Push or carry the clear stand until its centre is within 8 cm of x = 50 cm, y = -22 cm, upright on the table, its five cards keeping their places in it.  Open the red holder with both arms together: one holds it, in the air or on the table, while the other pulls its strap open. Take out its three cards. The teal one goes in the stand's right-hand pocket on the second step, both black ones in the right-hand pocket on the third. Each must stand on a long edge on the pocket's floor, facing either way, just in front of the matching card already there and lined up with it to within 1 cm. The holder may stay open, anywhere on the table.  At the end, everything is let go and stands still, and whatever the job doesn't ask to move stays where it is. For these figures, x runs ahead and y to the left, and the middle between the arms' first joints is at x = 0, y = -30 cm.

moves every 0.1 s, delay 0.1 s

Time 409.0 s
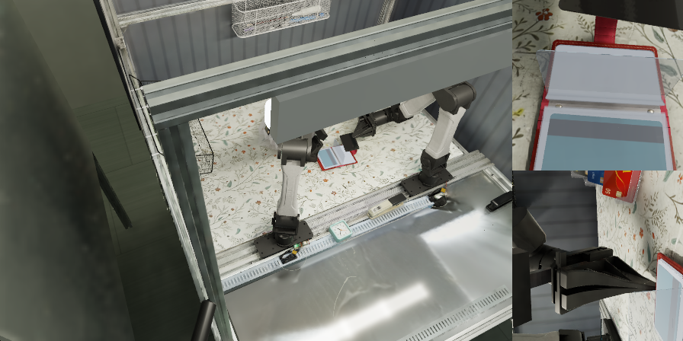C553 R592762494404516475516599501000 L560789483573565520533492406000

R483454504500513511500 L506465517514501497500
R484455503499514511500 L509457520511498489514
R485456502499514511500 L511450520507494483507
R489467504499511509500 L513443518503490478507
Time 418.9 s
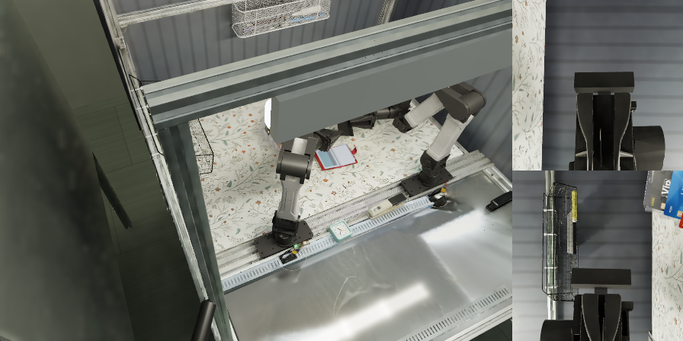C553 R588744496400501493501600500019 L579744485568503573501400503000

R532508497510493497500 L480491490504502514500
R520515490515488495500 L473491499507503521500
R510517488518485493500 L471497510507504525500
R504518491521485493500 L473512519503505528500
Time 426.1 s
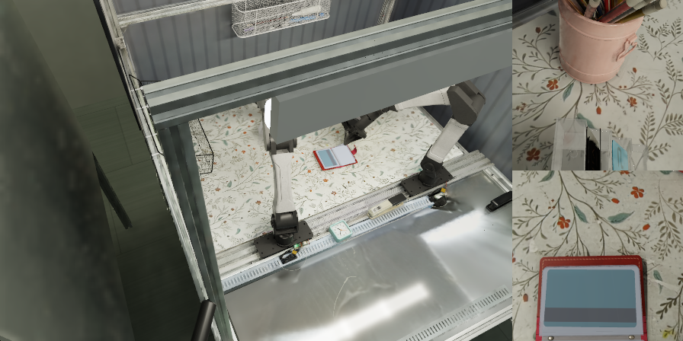C553 R588775494437576483475500597000 L522767534535565567593483467000

L504512500497500500500
L504510500
L503510500
L504510500
L504510500
L503509500
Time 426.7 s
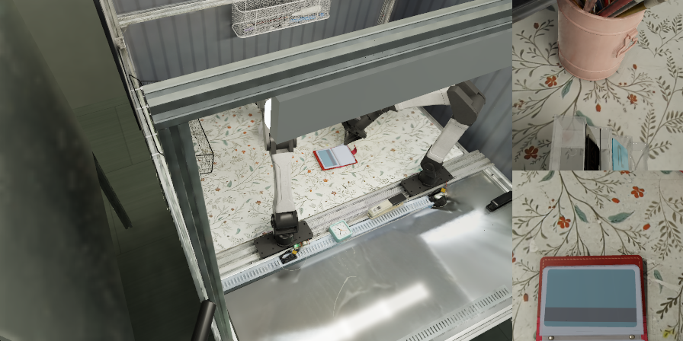C553 R588775494437576483475500597000 L522769534535566566593483467000

L501507499
L500506499
L500506499
L500506499
L500506498
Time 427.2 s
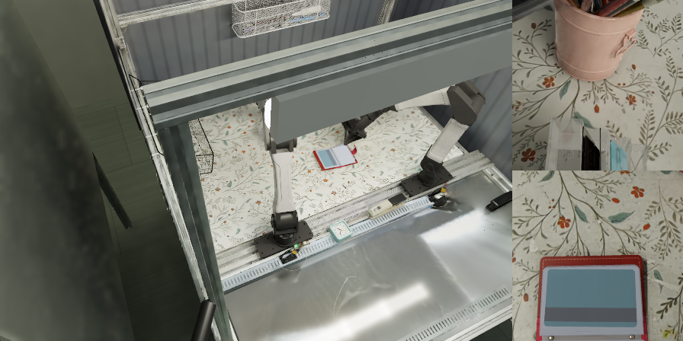C553 R588775494437576483475500597000 L523769534535566566593483467000

L500505497
L500505497
L500505497
L500505497
L500505497
L500504497
L500504497
L500504497
L500504497
L500504497
L500504497
L500504497
L500504497
L500503497
L500503497
R494504497 L500503497498500500514
R487507495 L500503497498500500509
R481510494 L500499498499500500509
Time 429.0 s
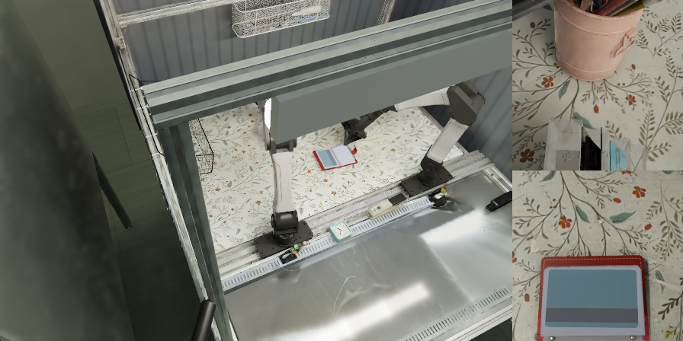C553 R587776493437576482474501596000 L523770534536567565593482467006

R500500500500500500500 L500500500500500500500
R500500500500500500500 L500500500
R501497502
R499496501
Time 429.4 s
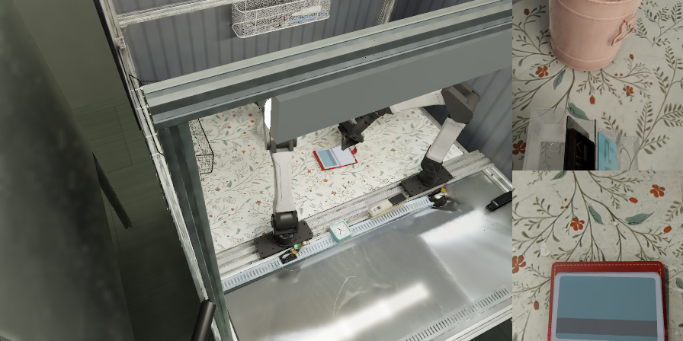C553 R585779491439577479472504596000 L524772533536568564593481467007

R500496502
R500496502 L499497500
R500496502 L499495500
R500496502 L499492500502500500500
R500496502 L498490501
R500496501 L498486501503500500500
R499497501 L497482501504499501500
R499497501 L497478501505499501500
L496473501506499501500
L496466501507499501500
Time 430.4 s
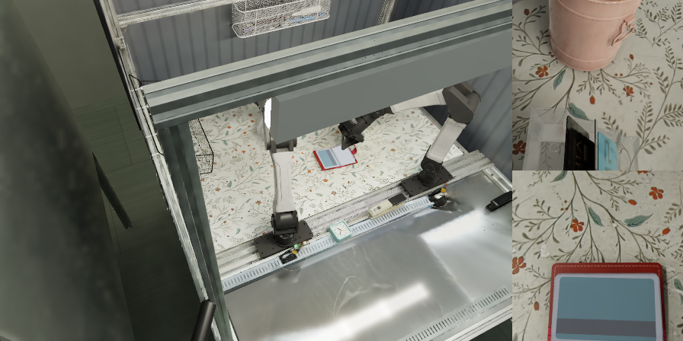C553 R585778491439576480472503596000 L524772533536568564593481467007

L496458501509499501500
L496448502511499501500
L496437502514500502500
L497437506515500502500
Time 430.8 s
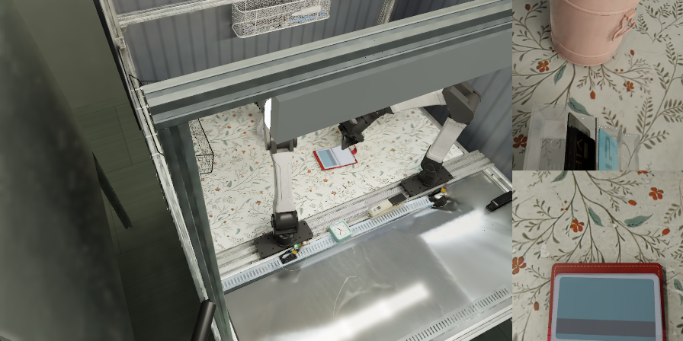C553 R585778491439576480472503596000 L524772531535569563593481468007

L497438510516500502500
L498439513517500501500
L498442515517501501500
L498442515517501501500
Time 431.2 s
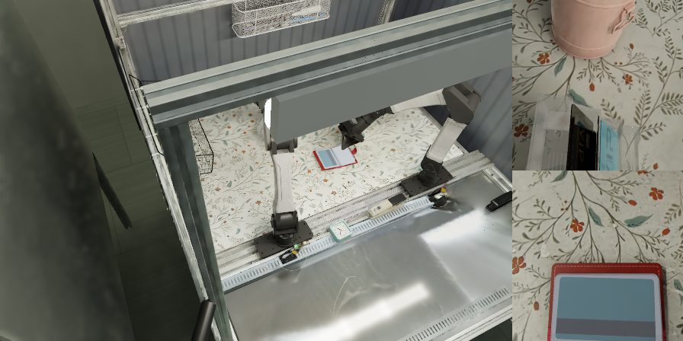C553 R585778491439576480472503596000 L523771530534570562593481469007

L498442515517501501500
L498444515517501501500
L498451514515501501500
L499463513512501501500
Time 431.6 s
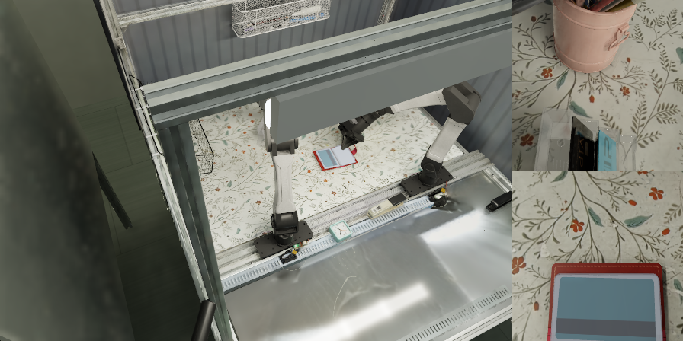C553 R585778491439576480472503596000 L523763531534567566593484468007

L500479509507501500500
L500495504
L500506499
L500508498
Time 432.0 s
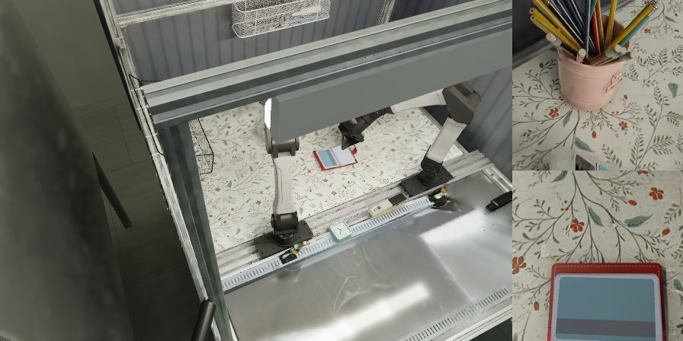C553 R585778491439576480472503596000 L523754534534560573593488466007

L500508498
L500508498
L500508498
L500508498
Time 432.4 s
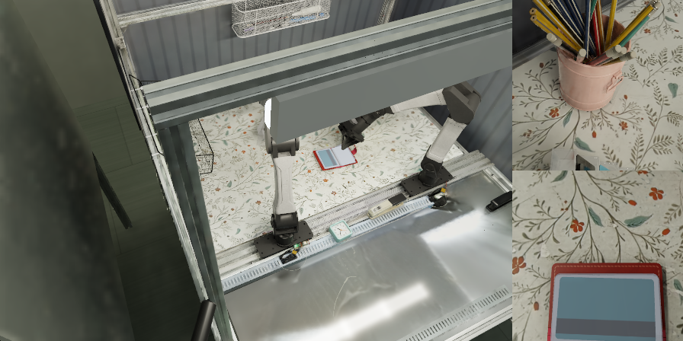C553 R585778491439576480472503596000 L523754534535559573593488466007

L500508498
L500507498
L500507498
L510504487496496494500
L519500476494492488500
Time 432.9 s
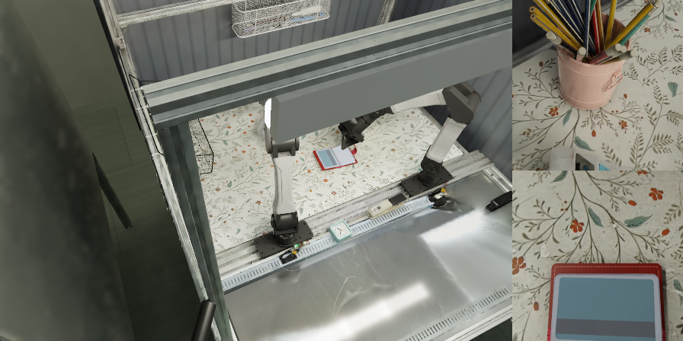C553 R585778491439576480472503596000 L523755534535560572593487466007

L520498475494492488500
L524484474496489485500
L529471476499488483500
L533473471499486480507
